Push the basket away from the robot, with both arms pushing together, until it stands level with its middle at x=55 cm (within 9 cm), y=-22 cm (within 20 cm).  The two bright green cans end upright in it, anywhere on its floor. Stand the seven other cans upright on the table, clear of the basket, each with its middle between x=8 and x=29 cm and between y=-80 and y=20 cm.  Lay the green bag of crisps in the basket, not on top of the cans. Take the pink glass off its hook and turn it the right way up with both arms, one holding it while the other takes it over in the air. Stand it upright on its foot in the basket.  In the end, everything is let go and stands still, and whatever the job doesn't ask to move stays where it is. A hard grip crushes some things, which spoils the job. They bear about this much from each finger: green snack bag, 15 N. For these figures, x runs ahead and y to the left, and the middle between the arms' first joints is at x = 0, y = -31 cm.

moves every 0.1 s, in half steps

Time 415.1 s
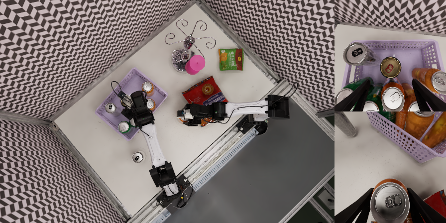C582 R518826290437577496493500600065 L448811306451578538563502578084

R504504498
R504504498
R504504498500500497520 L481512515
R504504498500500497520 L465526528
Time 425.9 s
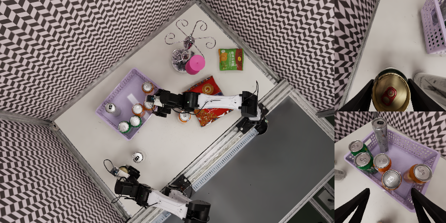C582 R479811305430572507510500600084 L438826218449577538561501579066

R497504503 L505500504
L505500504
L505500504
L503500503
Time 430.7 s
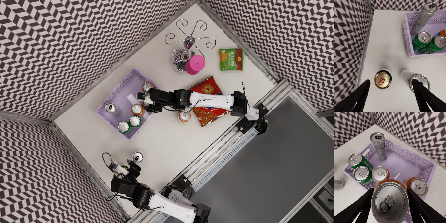C582 R469805308430571509511499599066 L442801225455578543569500572084

R498362493501498520490 L509502526493514499500
R495332493501498523490 L510498540493520499500
R492352493502498525490 L505498528494514500500
R517382478501498520490 L506502527493514499500
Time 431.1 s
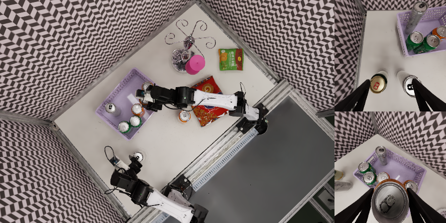C582 R469790308427568509511499599066 L443801231459579546575501566084

R543414463499496510490 L508504531493516499500
R558408455501496508490 L510502540493520499500
R571388440500496518490 L508502542492520501500
R552370450502496528490 L504504525493512502500
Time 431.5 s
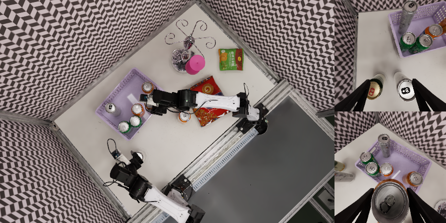C582 R477794302434575506508499600066 L445801238465580548581501558084

R555372453501498533490 L504504525493514502500
R548380454501498535490 L506504529494516500500
R539402468500500530490 L504504525494514500500
R541404459500500530490 L506504529494514500500
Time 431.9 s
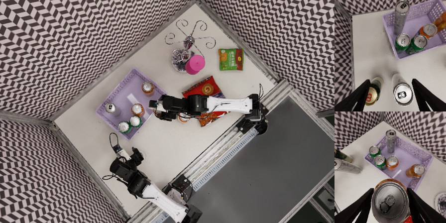C582 R486791295434575504506500600066 L446801242468581549585502553084

R541402453501500533490 L508504531494516500500
R559406445499498531490 L510502540493520499500
R543400458499498531490 L505504528494516500500
R539394459498500536490 L507506528494516500500
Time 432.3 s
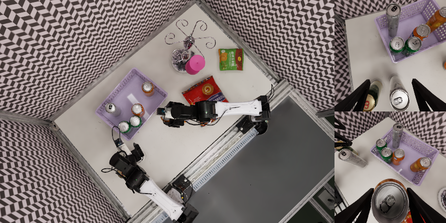C582 R495791287434575502503500600066 L447800248473582550589502546084

R541400459499502534490 L510508531493518499500
R559416451499502531490 L513504543493522499500
R541414459498500530490 L508506531494516500500
R540414461496500531490 L509506529494516500500
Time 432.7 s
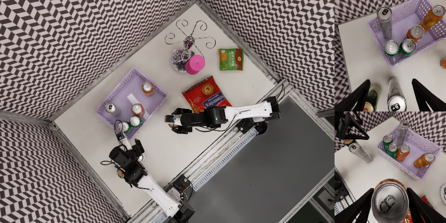C582 R504790279433574501501499600066 L448800254477583550592503538084

R542416462495502530490 L510506531494518500500
R558426455496502529490 L511506542493522499500
R544424462495502527490 L509508529494518498500
R540438463495502527490 L512508529494518498500
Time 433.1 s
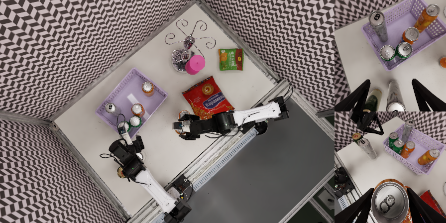C582 R512789271432573499498500600066 L449800259481584550595503530084

R538456469495504527490 L513508533494520498500
R548476467494504524490 L517506544494524498500
R533492468494504524490 L519508548495524496500
R511496478493506529490 L520510547494524495500
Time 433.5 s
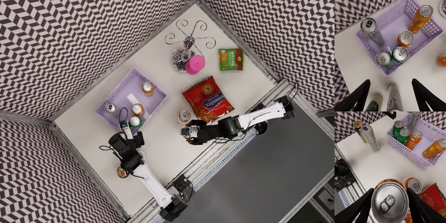C582 R521799266435576499497499600066 L450800266486586550598504521084

R492502491491508532490 L520510547494526495500
R481506497492508533490 L520512547494526495500
R476504494491506535490 L521514545494526495500
R470500492491504537490 L523516544494526495500
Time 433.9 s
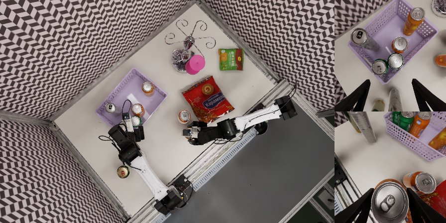C582 R524814267436577501499498600066 L452801274492587549599503510084

R464470490491504537490 L519514530494520495500
R462474488490504536490 L521522540494522495500
R458480487491504535490 L523528547494522495500
R464488490492504530490 L523528547494522495500
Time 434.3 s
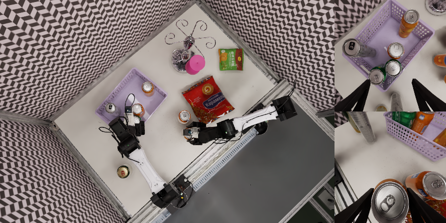C582 R523821267432574500499499600066 L453802281497588548600503501084

R468492491494502524490 L523534544494520495500
R467480489493502526490 L519530538494518495500
R464470490493502529490 L516528536497516495500
R473472492496502523490 L516528527497514495500
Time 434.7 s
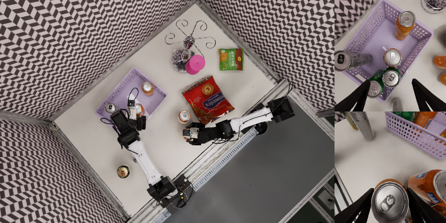C582 R522826266431572500499500600066 L455806288501589546600502494084

R483478495497502516490 L515526519497510495500
R491482498499502510490 L512520516498508496500
R496488499500502506490 L510516516500508497500
R498494499 L510516516500508497500
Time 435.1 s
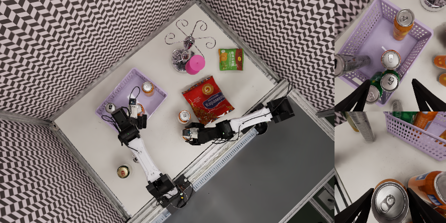C582 R522826266430571499499500600066 L456808289503589545600501492084

R502498501502502501490 L508518518500508497500
R504504501 L508518518500508497500
R506504502503502500490 L508516515501508498500
R506504502 L505512512501506498500
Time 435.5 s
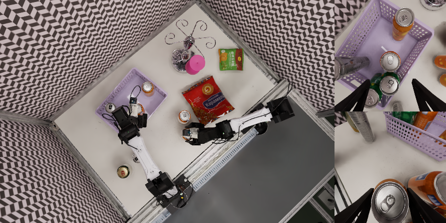C582 R522825266429571500499500600066 L457809291504589545600501490084

R506504502 L505510510
R506504502 L505510510
R506504502 L505510510
R506504502 L506510508
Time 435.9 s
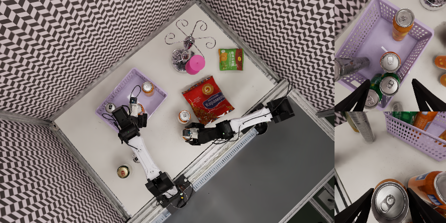C582 R522825266429571500500500600066 L457810291504589545599501490084

R506504502 L505508507
R505504504 L503506505
R505504504 L503504503
R505504504
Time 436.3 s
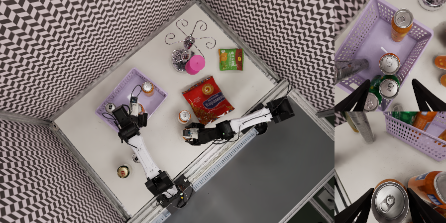C582 R522825266429570500500499600066 L457810292505589545599500488084

R506504502
R506504502
R506504502
R506504502
R506504502500500497520 L500514516
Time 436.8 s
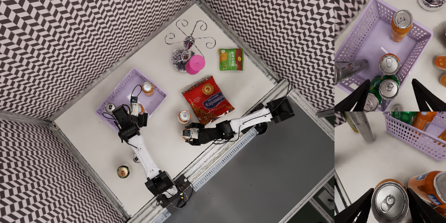C582 R522825266429570501500499600066 L457810292505589545599500488084

R506504502500500497520 L499526534
R506504502500500497518 L497542546
R499496502 L494542546
R496490499 L492530536
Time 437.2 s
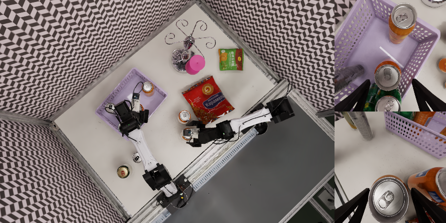C582 R523827267430572501500499600084 L458818298508590543599498485084

R494490498 L489522525503494503500
R495490496 L488520516503494503500
R494490498 L489522509503494503500
R494490498 L493524502499494502500
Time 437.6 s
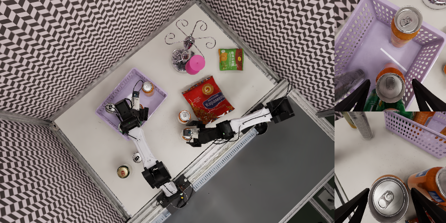C582 R523827267431572501500499600084 L458821301507589546599500485084

R494490498 L496526499497494500500
R494490495 L496524499497494500500
R494490495 L496528499497494500500
R495492496 L497530497497494500500
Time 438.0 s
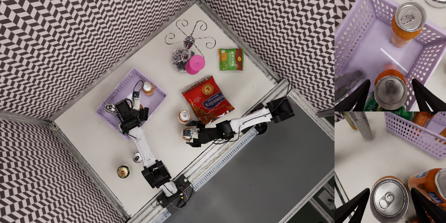C582 R523827266430571501500499600084 L458823301507588546599500485084

R498496499 L495532496497494500500
L497524497497494500500
L494518498497494500500
L494512498497494500500
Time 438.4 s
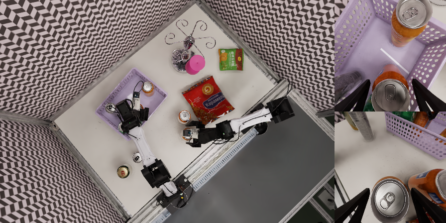C582 R523826266430571500500499600084 L458825301507588546599500485084

L495512496497494500500
L497512495496494499500
L497512495496494499500
L498510493496496499500
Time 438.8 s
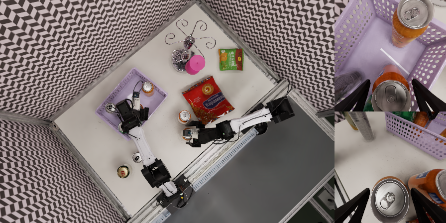C582 R523826266430571500500499600084 L457825302506588547599500486084

L498508493
L497506495
L497502497
hold
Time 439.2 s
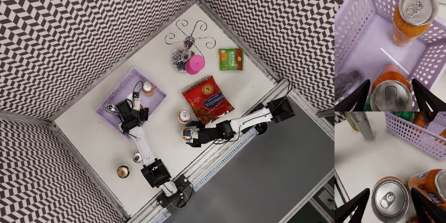C582 R523826266430571500500499600084 L457826301506589546599500487084

R501488498503500500495 L498500499499500502460
R503474500503500500495 L498500499499500502460
R502464501 L498500499500500500460
R503458503 L498500499500500500460
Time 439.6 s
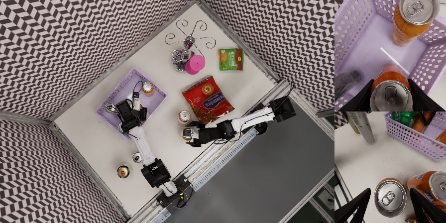C582 R522822266429570500500500600080 L457827301506589545599500488066

R506458505 L495466506505500504460
R508458509 L491434516512500508490
R508454512 L491408516512500508490
R507450517 L491384513512500508490
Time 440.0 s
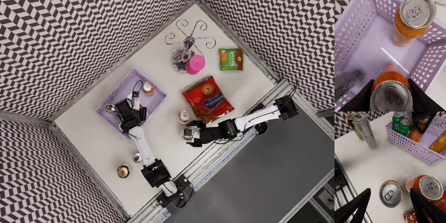C582 R522813266428569499500501600080 L457823301505589545599501488066

R504464520504500495500 L495366512513500506490
R500478524504500495500 L498364509512500505490
R497492527504498493500 L502364504511502502490
R498500517504496493500 L506398502510502501490
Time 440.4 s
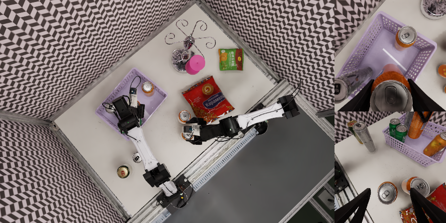C582 R521808269428569501501501600080 L455808303502588547599503488066

R491498519504496495500 L508406499506502500490
R486504522504494495500 L511406496
R479504530503496497500 L508386499507502498490
R483506522503496497500 L508400499510502501490
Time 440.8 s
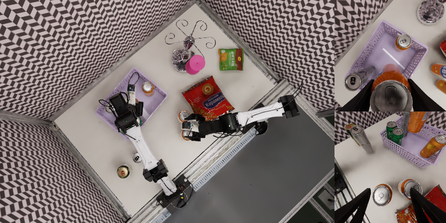C582 R519806274428569501502501600080 L455796304502588547599504489066

R481510518503494497500 L513402482511500502490
R476512519503492497500 L515406471510496501490
R471510527504494498500 L511396470513494501490
R466508529503494500500 L508404451513486501490
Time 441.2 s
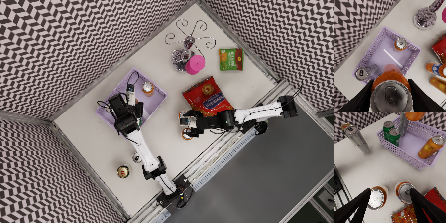C582 R517806278428570501501501600080 L456786301501588548599504490066

R465508528503494500500 L511424427507480498490
R463508526502494501500 L512446404500474494490
R463510526502494501500 L505432403510470504490
R463510526502492501500 L500424406519470509490
